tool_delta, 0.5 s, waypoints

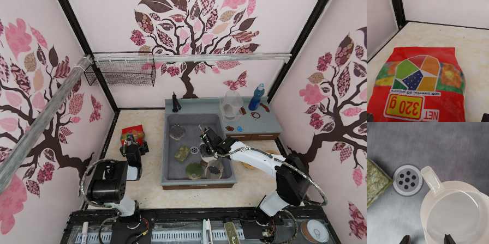R 121 773 440, -17 87 47, 98 10 19, 32. L -301 799 505, -30 32 90, 95 4 30, 95. Camera 885, -1 77 64, 100 1 0

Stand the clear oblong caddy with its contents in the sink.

R631576423482506498501 L500500500
